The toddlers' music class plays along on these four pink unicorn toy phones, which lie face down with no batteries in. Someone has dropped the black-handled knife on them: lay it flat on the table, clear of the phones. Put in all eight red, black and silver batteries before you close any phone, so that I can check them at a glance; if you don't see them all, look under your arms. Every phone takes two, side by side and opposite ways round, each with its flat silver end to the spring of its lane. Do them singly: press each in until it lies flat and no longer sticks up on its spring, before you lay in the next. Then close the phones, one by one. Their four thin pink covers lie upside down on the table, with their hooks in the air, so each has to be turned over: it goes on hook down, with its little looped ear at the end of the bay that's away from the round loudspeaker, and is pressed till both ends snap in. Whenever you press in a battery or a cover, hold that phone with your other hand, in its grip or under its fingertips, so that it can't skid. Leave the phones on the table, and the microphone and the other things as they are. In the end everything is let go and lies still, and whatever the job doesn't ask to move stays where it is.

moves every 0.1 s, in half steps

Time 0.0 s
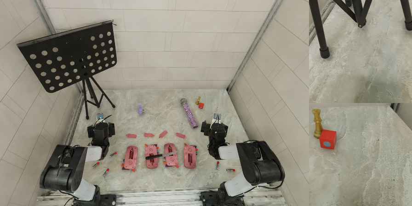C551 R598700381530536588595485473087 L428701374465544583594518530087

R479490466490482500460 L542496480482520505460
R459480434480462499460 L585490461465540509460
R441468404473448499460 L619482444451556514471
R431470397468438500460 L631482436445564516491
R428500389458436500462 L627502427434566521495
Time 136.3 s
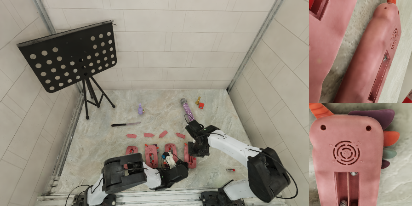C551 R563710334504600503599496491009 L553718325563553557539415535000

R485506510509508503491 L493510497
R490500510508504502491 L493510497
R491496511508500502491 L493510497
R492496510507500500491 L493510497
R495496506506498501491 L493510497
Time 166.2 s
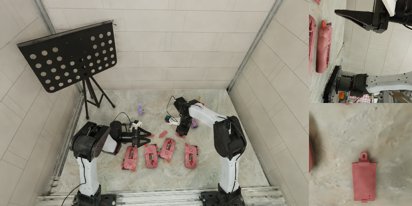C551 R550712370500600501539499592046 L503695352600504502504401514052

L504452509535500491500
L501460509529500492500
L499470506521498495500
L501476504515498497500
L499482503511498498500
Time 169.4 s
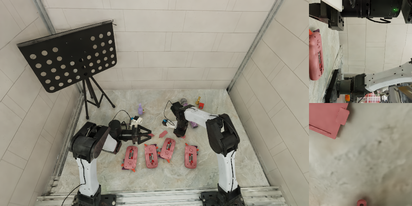C551 R547724371500600502538498593023 L503690353600501502501400501052

R501500502500500500493
R501470502500502500493
R500440500499504503493
R491420497506520515490
R480404499513536530490
R464402493520560554490
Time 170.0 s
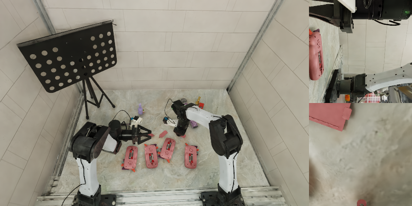C551 R546717370496600504547499588023 L503690353600501502501400501052

R450410491523578572490
R438424494518590592490
R424430506513596607490
R413426519505588620490
R408414525503580627490
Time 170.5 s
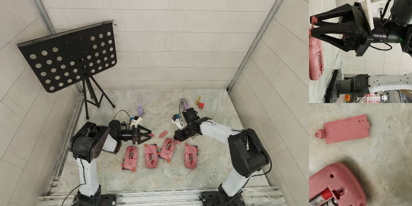C551 R540712362461590518580523555023 L503690353600501502501400501052

R404402530495562630490
R404392527490548631490
R406382526485528627490
R410376518481512625490
R418380511476492614490
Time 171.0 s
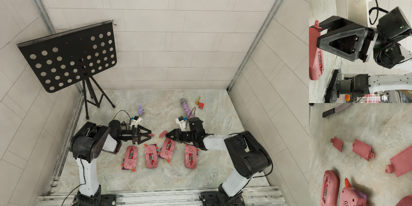C551 R525706361417548527553583515023 L503690353600501502501400501052

R426386498472476604490
R429382488472460590490
R435382479473448577490
R455388485490456556490
R474406484506468537490
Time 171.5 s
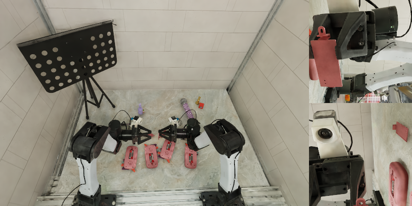C551 R514697361401511505510599492023 L503690353600501502501400501052

R491428480515480521490
R495448489516488513490
R497462495516492509490
R496466498516494509490
R497472499515496507490
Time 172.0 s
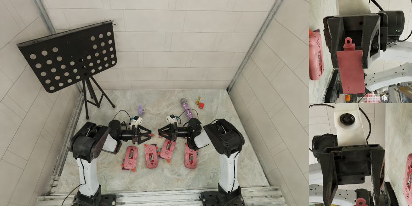C551 R513691359400504499504600495023 L503690353600501502501400501052

R497478499511498505490
R498488501507500503490
R498494501
R499496503
hold
